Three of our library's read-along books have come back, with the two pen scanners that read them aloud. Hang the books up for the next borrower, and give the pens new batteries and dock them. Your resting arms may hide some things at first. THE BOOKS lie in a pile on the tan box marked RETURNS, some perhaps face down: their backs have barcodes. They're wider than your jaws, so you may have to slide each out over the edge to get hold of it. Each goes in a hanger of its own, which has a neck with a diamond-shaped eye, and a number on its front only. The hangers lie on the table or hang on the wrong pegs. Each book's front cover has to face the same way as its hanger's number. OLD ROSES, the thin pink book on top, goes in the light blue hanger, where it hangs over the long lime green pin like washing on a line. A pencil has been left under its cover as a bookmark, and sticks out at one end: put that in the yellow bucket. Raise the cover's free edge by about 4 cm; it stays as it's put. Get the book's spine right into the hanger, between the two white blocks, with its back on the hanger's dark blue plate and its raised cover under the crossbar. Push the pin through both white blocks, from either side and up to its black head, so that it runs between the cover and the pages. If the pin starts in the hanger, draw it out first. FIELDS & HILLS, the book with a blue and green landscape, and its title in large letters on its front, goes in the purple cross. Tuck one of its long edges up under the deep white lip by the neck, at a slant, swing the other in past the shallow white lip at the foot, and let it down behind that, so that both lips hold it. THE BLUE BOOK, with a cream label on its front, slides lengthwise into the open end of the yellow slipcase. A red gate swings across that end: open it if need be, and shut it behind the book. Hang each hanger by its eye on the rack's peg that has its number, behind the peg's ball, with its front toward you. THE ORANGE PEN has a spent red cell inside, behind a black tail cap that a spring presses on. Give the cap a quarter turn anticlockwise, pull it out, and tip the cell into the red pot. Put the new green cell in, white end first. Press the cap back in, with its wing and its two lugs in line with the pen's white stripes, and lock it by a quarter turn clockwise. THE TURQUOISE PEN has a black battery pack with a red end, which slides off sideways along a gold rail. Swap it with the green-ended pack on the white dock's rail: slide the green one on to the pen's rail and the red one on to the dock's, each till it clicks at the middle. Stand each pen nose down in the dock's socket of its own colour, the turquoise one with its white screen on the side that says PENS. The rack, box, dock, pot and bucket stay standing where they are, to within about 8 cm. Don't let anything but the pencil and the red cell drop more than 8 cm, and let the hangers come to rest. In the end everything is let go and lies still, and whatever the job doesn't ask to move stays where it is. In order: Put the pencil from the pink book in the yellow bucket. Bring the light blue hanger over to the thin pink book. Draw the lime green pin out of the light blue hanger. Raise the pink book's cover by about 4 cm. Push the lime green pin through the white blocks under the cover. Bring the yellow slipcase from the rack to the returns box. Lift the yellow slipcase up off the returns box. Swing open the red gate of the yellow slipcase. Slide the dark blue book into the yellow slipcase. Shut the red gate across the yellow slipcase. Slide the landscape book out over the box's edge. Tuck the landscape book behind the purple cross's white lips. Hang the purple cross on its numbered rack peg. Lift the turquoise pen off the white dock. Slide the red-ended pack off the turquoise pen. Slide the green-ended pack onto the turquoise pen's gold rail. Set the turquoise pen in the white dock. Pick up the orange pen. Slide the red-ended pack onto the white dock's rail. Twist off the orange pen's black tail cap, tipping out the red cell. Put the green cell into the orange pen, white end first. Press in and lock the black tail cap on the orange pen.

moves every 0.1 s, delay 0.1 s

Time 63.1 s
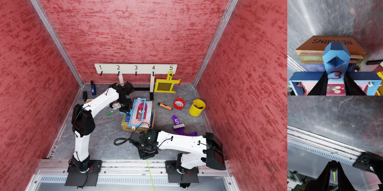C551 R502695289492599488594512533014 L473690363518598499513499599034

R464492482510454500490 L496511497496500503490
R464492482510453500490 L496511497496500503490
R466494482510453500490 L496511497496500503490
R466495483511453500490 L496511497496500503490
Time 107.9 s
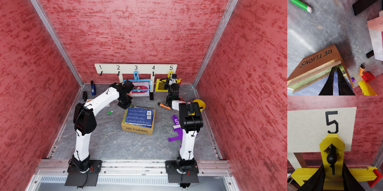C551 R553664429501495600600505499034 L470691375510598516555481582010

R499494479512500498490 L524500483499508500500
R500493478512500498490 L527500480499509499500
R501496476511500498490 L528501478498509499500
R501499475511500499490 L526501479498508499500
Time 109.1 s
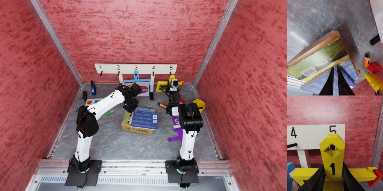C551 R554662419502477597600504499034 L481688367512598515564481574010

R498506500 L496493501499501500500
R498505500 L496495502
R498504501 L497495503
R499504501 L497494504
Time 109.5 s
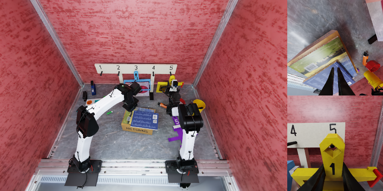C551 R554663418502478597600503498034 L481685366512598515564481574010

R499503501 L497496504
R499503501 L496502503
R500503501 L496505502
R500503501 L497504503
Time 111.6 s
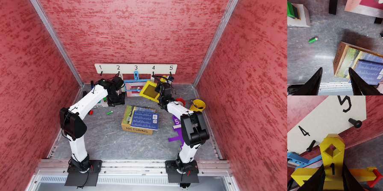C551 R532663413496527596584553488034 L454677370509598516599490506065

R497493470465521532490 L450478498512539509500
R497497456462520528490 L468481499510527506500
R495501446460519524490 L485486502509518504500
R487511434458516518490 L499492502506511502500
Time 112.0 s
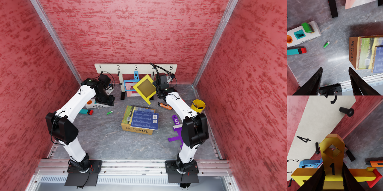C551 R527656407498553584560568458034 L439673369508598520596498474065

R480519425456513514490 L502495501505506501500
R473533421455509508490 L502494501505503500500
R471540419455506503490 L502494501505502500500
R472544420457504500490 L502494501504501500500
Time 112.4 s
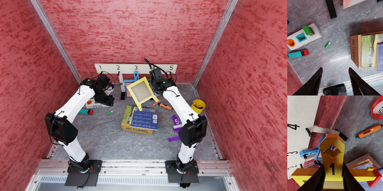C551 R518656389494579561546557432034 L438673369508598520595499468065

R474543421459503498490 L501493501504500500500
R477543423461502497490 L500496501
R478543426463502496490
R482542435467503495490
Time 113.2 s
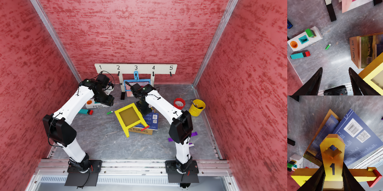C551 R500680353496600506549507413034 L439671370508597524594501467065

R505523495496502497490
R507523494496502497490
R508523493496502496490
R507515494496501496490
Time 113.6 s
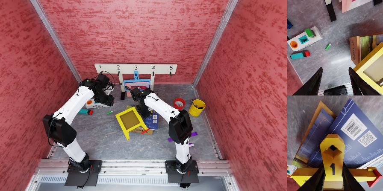C551 R500688352497600502548503413034 L439671370508597524594501467065

R506506495497501497490
R506504495497501497490
R506504495497501497490
R506504495497501497490
R506504495497501497490
R506504495498501497490
R505504495498501497490
R505504495498501497490
R503500499500501499527
R501495502501501501527
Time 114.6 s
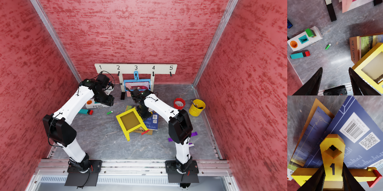C551 R500690351498600502548503412034 L439671370508597524594501467065

R501495502501501501524
R500494502
R500494502
R500494502
R505478496499500499500
R509463491497499497500
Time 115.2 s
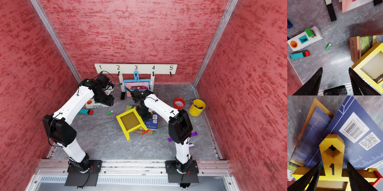C551 R500690351498600502548502412059 L439671370508597524594501467065

R513450497500493498500 L525503493498510500500
R517449503502487498500 L550506486496518501500
R539467514504474495500 L570509481495525501500
R557481525506463493500 L575509481496528501500
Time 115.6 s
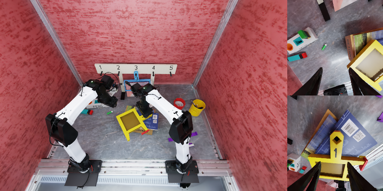C551 R501676353495600505553506415059 L448672367509597521590501457065

R571491529508458491500 L571508480497527500500
R575489529510455490500 L569506480498527500500
R572485528513452491500 L570507478499527499500
R569484529514451491500 L570508477499527499500
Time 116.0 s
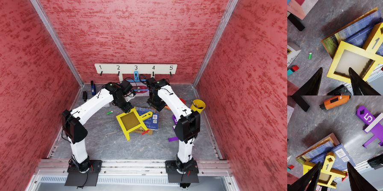C551 R523675362499600507577505436059 L473676360513598516574501433065

R570486528513453491500 L567510476499525499500
R570488527513456490500 L565510477500524499500
R570489525513460490460 L542507485500516499500
R570489522513462490460 L520503493499509499500
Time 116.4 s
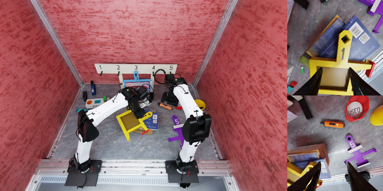C551 R547674369501599515595504469050 L495680352517598512555501416065

R545488516511471493460 L504499499499504499500
R520488511509479495479 L499497505
R500489507506485498492 L499497504
R494490504505489499500 L500497504
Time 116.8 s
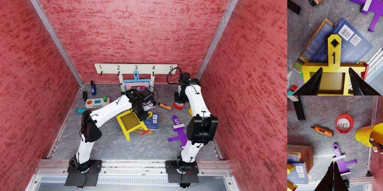C551 R563673373504598521599498490000 L499680349517598511550501414065

R495490503505493500500 L500498503
R495490503505495500500
R496491503504497501500 L500503499
R497494502503498501500 L501503499
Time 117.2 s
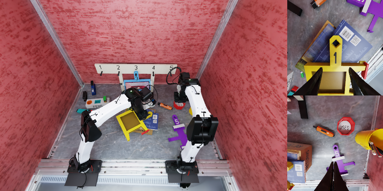C551 R562672374503597524600498497000 L498679350519598511549500413065

R499497501 L500502500
hold
hold
hold
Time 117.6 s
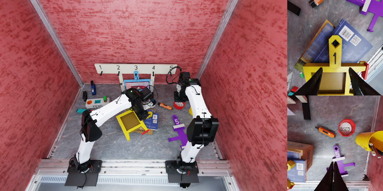C551 R562671374502597526600499498000 L499680350518598510549500413065

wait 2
L505508504501500499500
L510516507502500497500
L510525507
L509531506501500499500
L507523504
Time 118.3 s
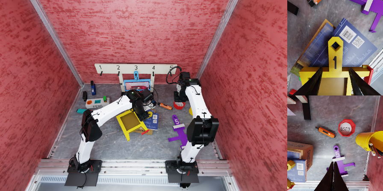C551 R562671374502597526600499498000 L499685351518598510549500413065

L506514504501500499500
L504508502
L503504502
L503503501
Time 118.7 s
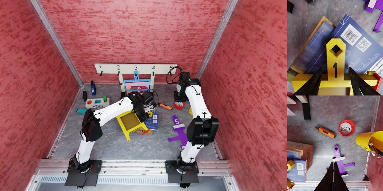C551 R562671374502597526600499498000 L500689351518598510549500413065

L502503501
L502503501
L502503501
L502503501500500500460
L501504500500500500460
L500503499500500500460
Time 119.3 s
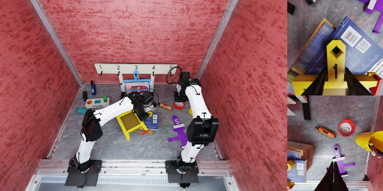C551 R562671374502597526600499498000 L501689352519598510549500413040

L500502499500500500467
L500502499500500500467
L500503500500500500467
L500502499
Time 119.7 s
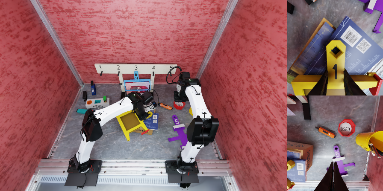C551 R562671374502597526600499498000 L501689352519598510549500413034

L500502500
L494494495500500501490
L487485490
L484476487
L480468485
L484468488
L488471491
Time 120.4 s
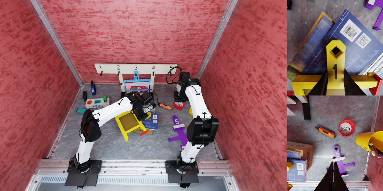C551 R562671374502597526600499498000 L498688349517598508549499413034

L493474495502500497490
L495477497503500497490
L496478497503500497490
L495478497503500497490
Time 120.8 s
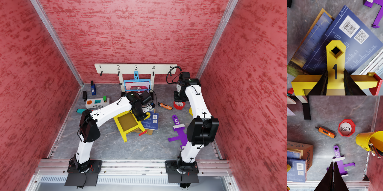C551 R562671374502597526600499498000 L497686348516598508549499413034

L496481497502500498490
L497488498
L499497500
hold
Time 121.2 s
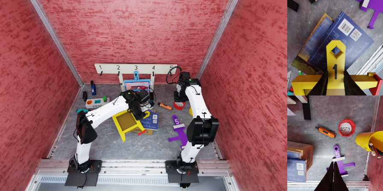C551 R562671374502597526600499498000 L495681347519598510549499413034

L502501502
L502501502
L501503502
L501504501
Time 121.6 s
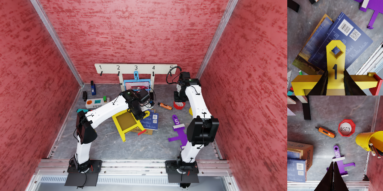C551 R562671374502597526600499498000 L495680348519598510549500413034

L501505501
L501504501
L501504501
L501504501
L500504500
L500502500
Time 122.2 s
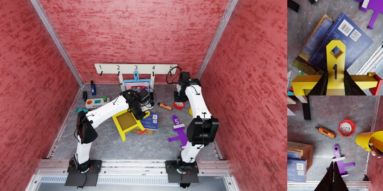C551 R562671374502597526600499498000 L496681348519598510549499413034

hold
hold
R489487498505507506500 L509487513504487491490
R479474496510514512500 L517474526508474482490
R471462493515517517500 L521463536511466476490
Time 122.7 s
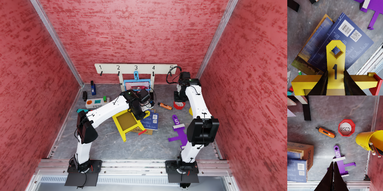C551 R561669374501596528600501495000 L497680349520597511552499415034

R467458491516517518500 L520454541513462473490
R468461492516517519500 L517446542513461472490
R470464494515517519500 L516440541514461471490
R472467496514516519500 L514436541514462470490
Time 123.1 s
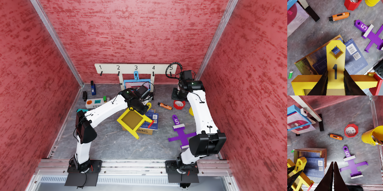C551 R552654370492589546596518481000 L502675359531591527576493436034

R474466497514516519500 L513433540515462469490
R476465498514515519500 L511433539515463469490
R477465497514515519500 L509433539515464468490
R477465499515514519500 L510435537515465468490
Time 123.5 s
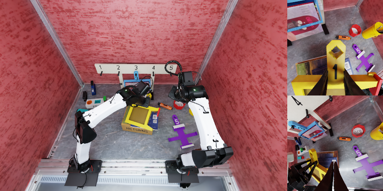C551 R544643366485579560588538472000 L506664369537580547591480463034

R477465500515514519500 L511438536515466467490
R479467504515514518500 L513441532515468467490
R481469508514514518500 L515448530514470467490
R482477511513513518500 L517454523513474467490
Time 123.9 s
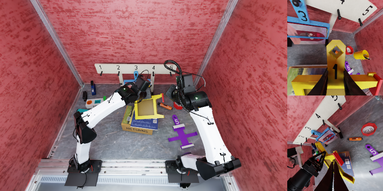C551 R535632362478566572576558471000 L508651379538564567591460488034

R482483512511511517500 L519457518512476466490
R490495515508507511500 L513466513510482474490
R499502519505504505500 L508476510507488482490
R507507522504503501500 L504485508505492489490
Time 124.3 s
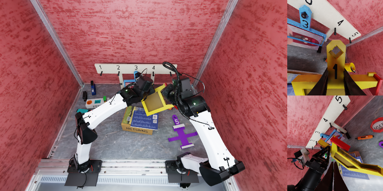C551 R530629362474557578565570470000 L512642382538549578580440500034

R511510523503503500500 L503489506504495492490
R507507519 L503490504504496494490
R502503515 L503489503504497494490
R498500512503499499500 L503492502503498495490
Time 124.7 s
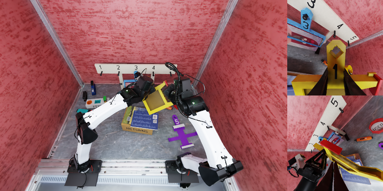C551 R533631366476557579563571468000 L512640384536546581577436502034

R499500511 L503495501502499497490
R499501511 L501498500
R499502510
R499502509
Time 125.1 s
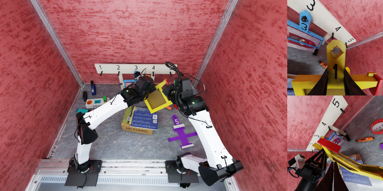C551 R533631366476555580563572469000 L513639384537543583574433502034

R500503507
R500502504 L499498499
L499498499
hold
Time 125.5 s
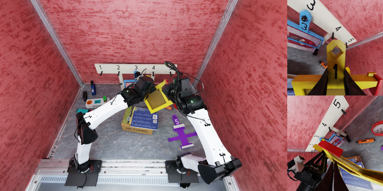C551 R532631369476555580563571470000 L513639385537543583574433502034

hold
hold
hold
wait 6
L500498499
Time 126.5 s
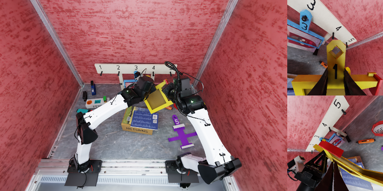C551 R532631369476555580564571470000 L513639384536543582575434502034

L500498499
L500497499
L500497499
L500498499
R502498502505497489500 L500498499
R504496505511495478500 L500497500
R504495506515494471500 L500498500
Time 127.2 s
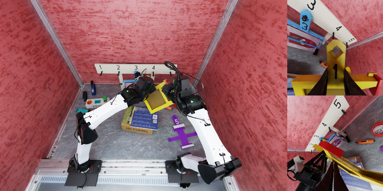C551 R533632369478555580567569472000 L513640384536544582575434502034

R503491505517493469500 L500498499
R503485503519492470500 L500498499
R503481503520492471500 L500498500
R503480503520492471500 L500498500
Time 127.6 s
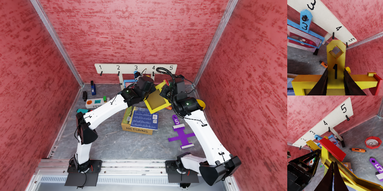C551 R532635370485552584586549485000 L513640384536544582575434502034

R501481504520492471500 L500498500
R500483503519492472500 L500498500
R499484502519492473500 L500498500
R501487505515493481500 L500498500
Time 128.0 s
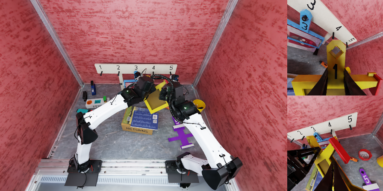C551 R531635371488544589597525500000 L513640384536544582575434502034

R504490508512495489500
R508494510508498495500
R511498511505500498500
R508495507505500500500
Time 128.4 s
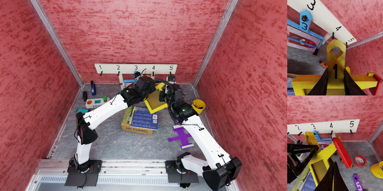C551 R532636373489539591599511507000 L513639384537544582575434502034

R503492505504500501500
R503488502503498500500
R507484501502497500500
R512479501502497500500
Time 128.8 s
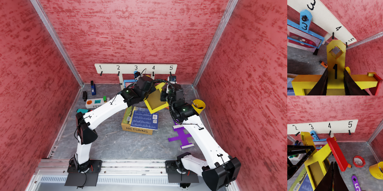C551 R534637374490539592599510506000 L513639384537543582575433502034

R514473501502497501500
R514467503503498501500
R513466504504498501500
R510468507503498501500
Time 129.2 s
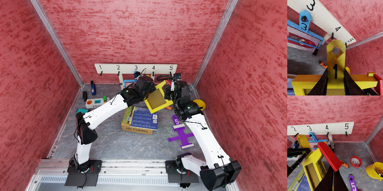C551 R540633375490540591599511506000 L513639384537543583574433502034

R508469508503499500500 L500502500
R505469511 L500502500
R503470512 L500502500
R499470514503499501500 L500502500
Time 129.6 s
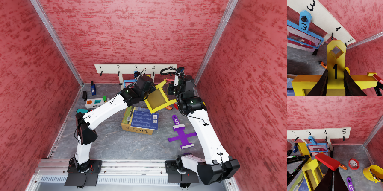C551 R543626378491539592599510506000 L513638384537543583574433502034

R495471516504499501500 L500502500
R496476511504500501500 L500502500
R497482505504500501500 L500504500
R500485492 L500504500
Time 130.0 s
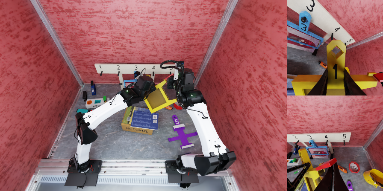C551 R542621383490539592599510506000 L513638384537542583574433501034

R501484484502500501500 L500504500
R502482477503500501500 L500504500
R503479472504500501500 L501503500
R502480477504500501500 L501502501
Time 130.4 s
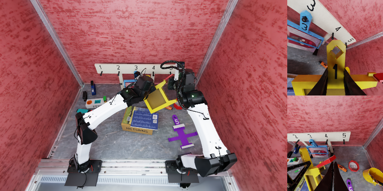C551 R542620380490539592599510506000 L513638384537543582574433502034

R501486485 L501502500
R500494493 L501502500
R500496497 L501502500
R500495497 L501502500
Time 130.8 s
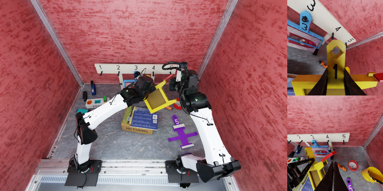C551 R543617376490537592599511507000 L513638384537543582574433502034

R500494498
R500494498
R500493498
R500493498
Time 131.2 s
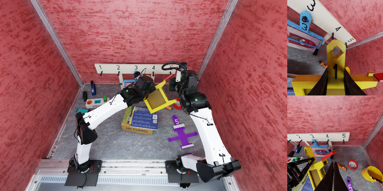C551 R543618376490538592599510507000 L513638384537543582574433502034

R500494499
R500495499
R500497499
R500498499
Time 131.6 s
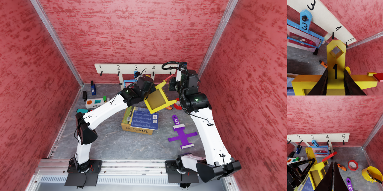C551 R543617376490537593599511506000 L513639384537544582575434502034

hold
hold
hold
hold
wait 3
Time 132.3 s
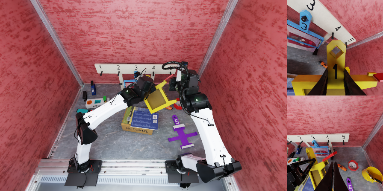C551 R543616376490536593599511506000 L513639384537543582574433502034

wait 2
R487519495497491516538 L475516496492507511490
R475537490494482532538 L450532490483515522490
R473557485490478539525 L428535487479519527490
R477561485488478541500 L412526488479518526490
R477558485488478541500 L412521484481518523490
